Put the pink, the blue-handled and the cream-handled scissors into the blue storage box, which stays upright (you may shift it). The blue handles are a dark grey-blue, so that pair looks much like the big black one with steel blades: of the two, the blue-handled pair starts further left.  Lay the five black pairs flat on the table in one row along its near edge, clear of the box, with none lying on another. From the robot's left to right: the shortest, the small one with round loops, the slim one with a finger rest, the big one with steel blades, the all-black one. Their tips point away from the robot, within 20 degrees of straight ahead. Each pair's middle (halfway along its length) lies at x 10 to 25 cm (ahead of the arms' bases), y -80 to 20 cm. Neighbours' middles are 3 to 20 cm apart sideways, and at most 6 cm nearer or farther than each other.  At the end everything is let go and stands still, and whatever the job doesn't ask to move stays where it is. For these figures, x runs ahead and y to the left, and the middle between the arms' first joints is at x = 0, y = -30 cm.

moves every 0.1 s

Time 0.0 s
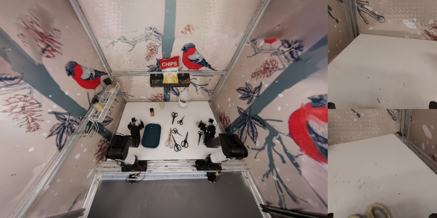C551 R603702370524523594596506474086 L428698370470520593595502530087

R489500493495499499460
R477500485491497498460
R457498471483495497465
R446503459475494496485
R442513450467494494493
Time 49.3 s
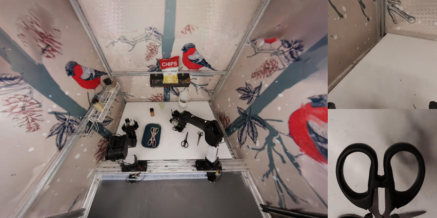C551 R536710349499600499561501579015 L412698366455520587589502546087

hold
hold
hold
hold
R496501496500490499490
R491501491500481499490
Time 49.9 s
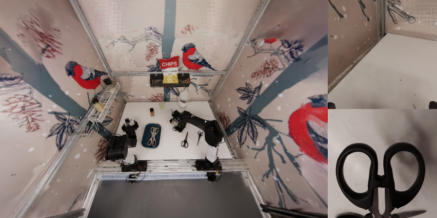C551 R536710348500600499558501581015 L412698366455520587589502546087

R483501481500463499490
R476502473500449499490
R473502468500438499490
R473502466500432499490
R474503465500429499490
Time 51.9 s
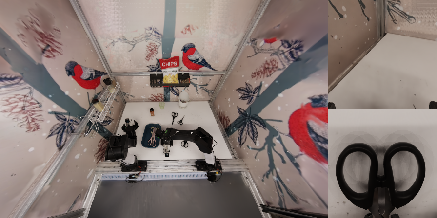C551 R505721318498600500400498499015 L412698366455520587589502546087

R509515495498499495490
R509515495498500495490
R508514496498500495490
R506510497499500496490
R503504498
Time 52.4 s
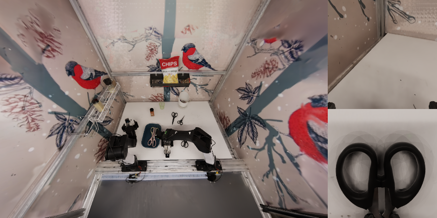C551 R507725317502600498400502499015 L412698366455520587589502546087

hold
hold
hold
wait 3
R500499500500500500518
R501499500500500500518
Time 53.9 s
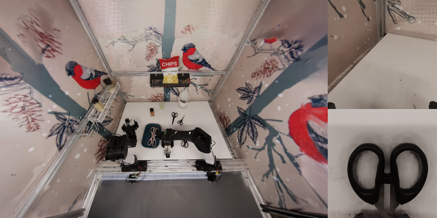C551 R508723316505600498400505499032 L412698366455520587589502546087

R508439521501528503500
R518449535501549503500
R527466544501564501500
R532485546499573500500
R531492546499576500500
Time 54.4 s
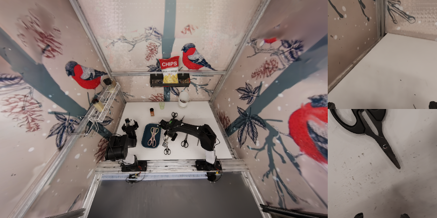C551 R516710331503600498420504559032 L412698366455520587589502546087

R526493547500578501513
R523492549501579501513
R522495550501579501506
R524499550500579501500
R525501549500580500500
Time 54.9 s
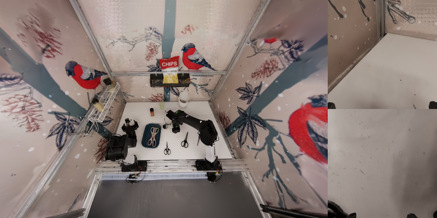C551 R527707350501600498504502600045 L412698366455520587589502546087

R525500549500580500500
R524499550501580501500
R525500550501580501500
R526500550500580501500
R526500550500581501500
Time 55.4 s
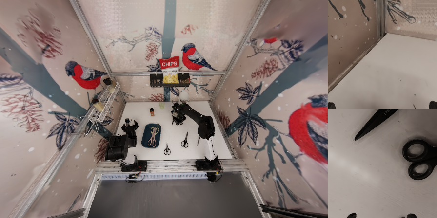C551 R537707370500600499586500552045 L412698366455520587589502546087

R526500549500581501500
R526500547500581500500
R524508542499574500500
R522516537499568500500
R515525521498547501500
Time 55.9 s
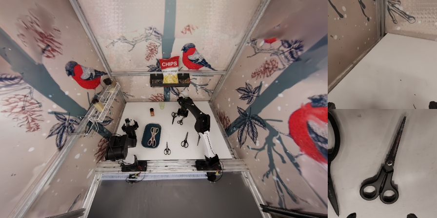C551 R546709388500600501593500464045 L412698366455520587589502546087

R508529510498529501500
R502521504499515501500
R497512507502508502500
R496504511504505502500
R497503509503503502500
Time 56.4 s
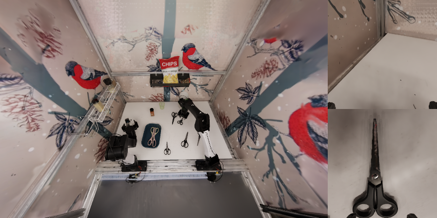C551 R548714388502600497585497448045 L412698366455520587589502546087

R497503508503502502500
R498503508503501502500
R498503507
R499503504
R500502502
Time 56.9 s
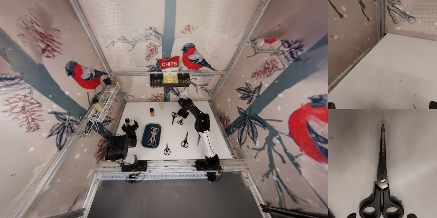C551 R547714390500600500585500447045 L412698366455520587589502546087

R501502500
R502502499
R501501499
hold
hold
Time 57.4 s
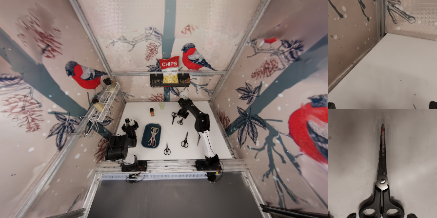C551 R547715390500600500585500447045 L412698366455520587589502546087

hold
R501505500
R501511499
R500517499
R499517500
R498513504
R498512505
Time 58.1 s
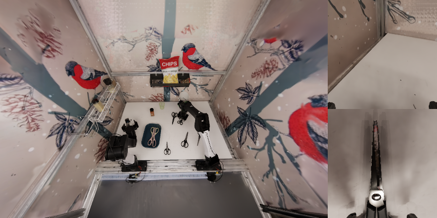C551 R548723388501600497585497447045 L412698366455520587589502546087

R499509505
R499509505
R499505504
R498503503
R498503503
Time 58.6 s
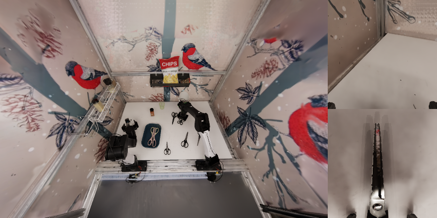C551 R548725388501600498585498447045 L412698366455520587589502546087

R498503504
R499503504
R499503504
R499503503
R498503503
R499503503
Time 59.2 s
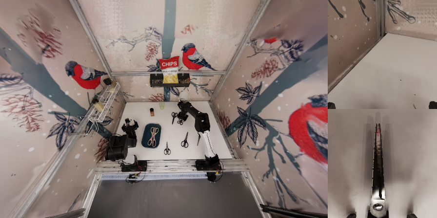C551 R548725388500600499585499447045 L412698366455520587589502546087

R499503503
R499503502
R499503502
R500503501
R500502501
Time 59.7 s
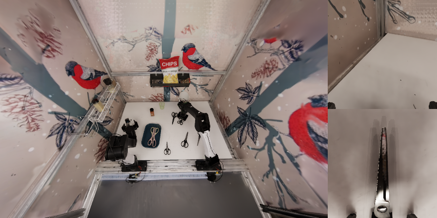C551 R547725389500600500585500447045 L412698366455520587589502546087

R500502500
R500502499
R501502500
R501502500
R501502499
R500502499
R500502499
R501502499499500499460
R501502499499500499460
R502502498498500499477
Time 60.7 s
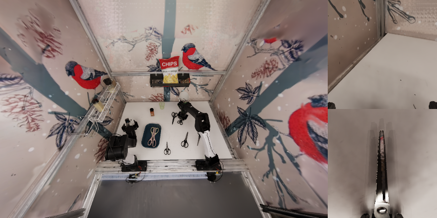C551 R547725390499600501585501447021 L412698366455520587589502546087

R501502498498500499480
R501502498498500499480
R501502498498500499480
R501488498
R501473498
R501457498
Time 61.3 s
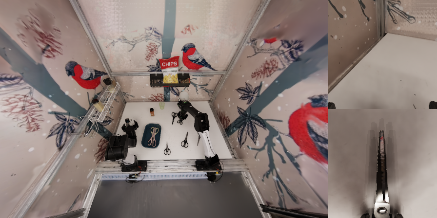C551 R547724391500600500585500447021 L412698366455520587589502546087

R502443497
R503452494
R505470489
R506488485495500498490
R505492488497500498490
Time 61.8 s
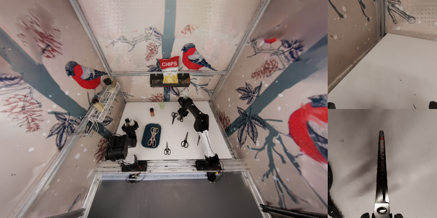C551 R547713391499600501585501447021 L412698366455520587589502546087

R504491492
R503491494
R502487498
R501487499
R501488500
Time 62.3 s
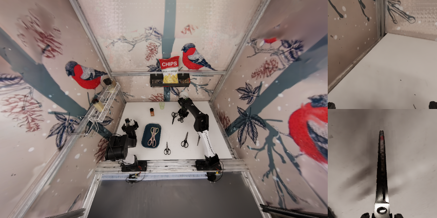C551 R547714390501600498585498447021 L412698366455520587589502546087

R501488501
R501489501
R500491501
R500495501
hold
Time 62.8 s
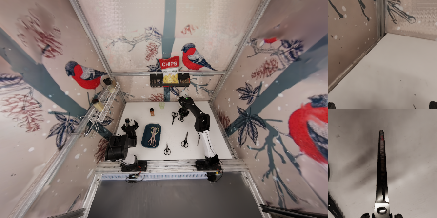C551 R548710390500600500585500447021 L412698366455520587589502546087

R500503500
R500503501
R500503501
R500503501
R499503501
R499502500
R500502500
R500502500
R500502500
R496503488499497500490
R493503476499494500490
R486500454500489500490
R476490445504484502490
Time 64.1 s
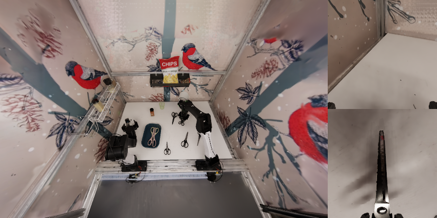C551 R548715377504600492587493451021 L412698366455520587589502546087

R469485439507480504490
R467486439509479505490
R469493437507479505490
R472497435505479504490
R472499435504480504490
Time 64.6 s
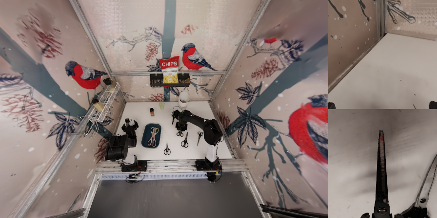C551 R538711346504600496597496477021 L412698366455520587589502546087

R472499433504480504490
R472498431503481504490
R473498429503482504490
R477511440502486503490
R482525451502489503490
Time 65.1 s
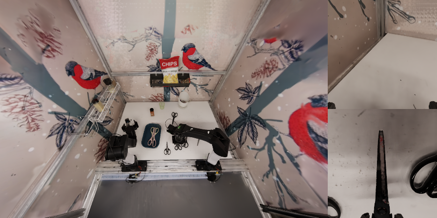C551 R529713316503600499600498506021 L412698366455520587589502546087

R489533474501495502490
R492533490
R491526501502501504490
R493525503501501503490
R496518502
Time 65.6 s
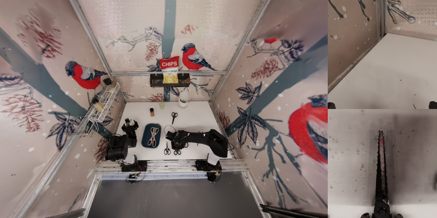C551 R527723311501600500600499509021 L412698366455520587589502546087

R497511501
R498507500
R499506499
R501506499
R501506498
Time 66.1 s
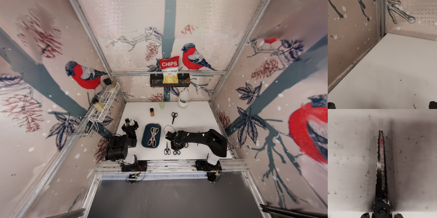C551 R526724312499600501600501509021 L412698366455520587589502546087

R502506498
R501504498
R501502499
hold
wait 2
R500500499500500500518
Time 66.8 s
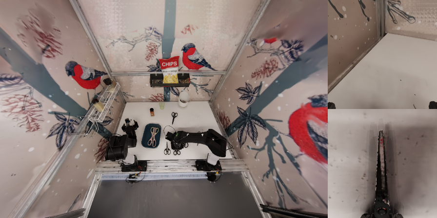C551 R527725312500600500600500509022 L412698366455520587589502546087

R500500499500500500518
R500500499500500500516
hold
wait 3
R500489500
R500478500
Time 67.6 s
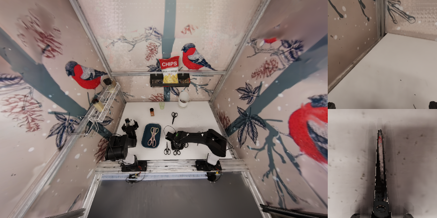C551 R527725312501600500600499508038 L412698366455520587589502546087

R504458505500502500500
R506440510501505501500
R524444524501513502500
R545459535500520501500
R562479540498526498500
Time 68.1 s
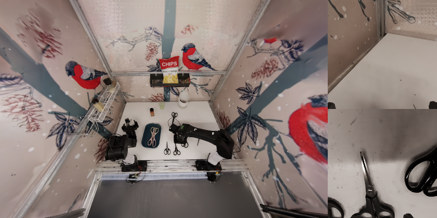C551 R534709322498600502600502490038 L412698366455520587589502546087

R563488540498526497500
R551500531498520498505
R541508525500515499505
R523515514500507500500
R509519507
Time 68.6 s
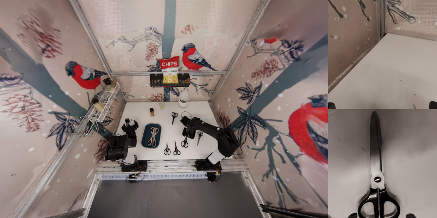C551 R553711333502600498592497462043 L412698366455520587589502546087

R499512505502497502500
R497507504502497501500
R497501504502497501500
R497500503
R499500502
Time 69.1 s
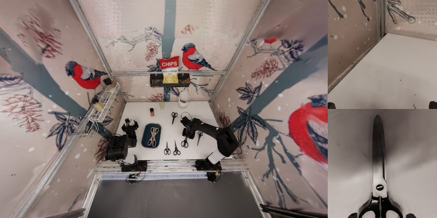C551 R553715334501600499593499462043 L412698366455520587589502546087

hold
hold
hold
hold
R499506501500501500500
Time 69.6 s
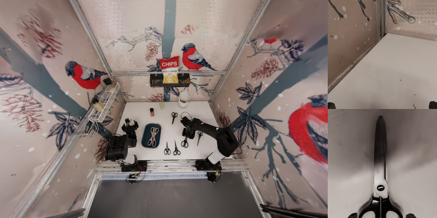C551 R553715334500600500593500464043 L412698366455520587589502546087

R499512502
R499517502
R499520501
R499518502
R499517503
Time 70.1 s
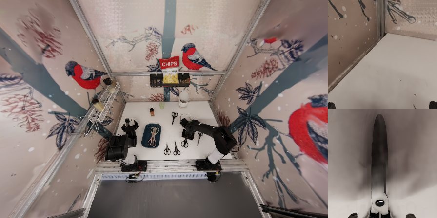C551 R553721334501600498593498465043 L412698366455520587589502546087

R498514503
R498513503
R498509503
R499505502
R499502502
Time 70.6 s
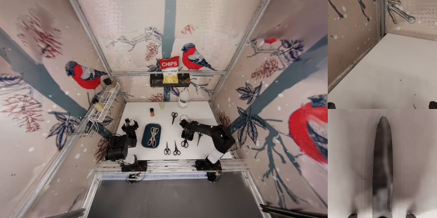C551 R552725334501600499594499465043 L412698366455520587589502546087

hold
hold
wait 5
R500501501501502501460
R500501501501502501460
R501501500500502500479
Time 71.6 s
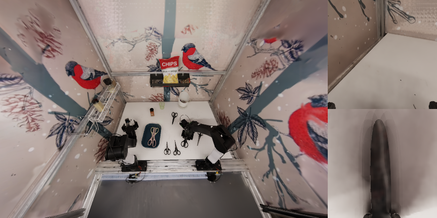C551 R552725335500600500594500465017 L412698366455520587589502546087

R501500499500501500484
R501500499500501500484
R500500499500501500484
R500487499
R501473499
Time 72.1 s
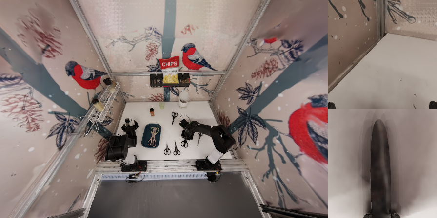C551 R552725335500600499593499464017 L412698366455520587589502546087

R501457500
R499443502
R498453503
R501470499
R504486494
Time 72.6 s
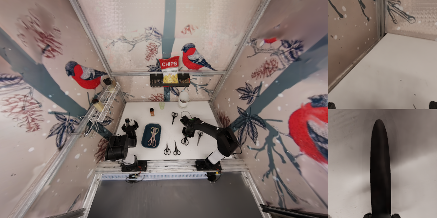C551 R551713336499600501593501463017 L412698366455520587589502546087

R503490496
R501490499
R500491501
R499491502
R498492503
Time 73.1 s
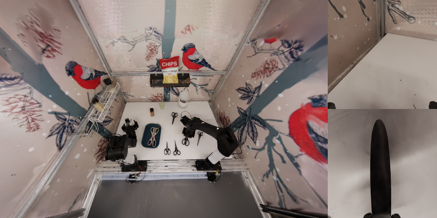C551 R552712335500600499593499463017 L412698366455520587589502546087

R498494502
R499497501
hold
hold
hold
R507501493500494500490
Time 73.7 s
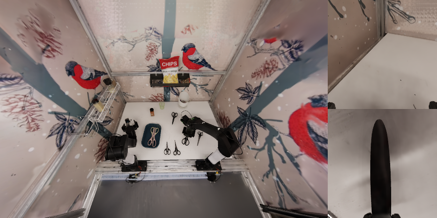C551 R552711335500600500593500463017 L412698366455520587589502546087

R515501485500489500490
R529503469500479500490
R540507458499471499490
R538521461499471499490
R530534468499473499490
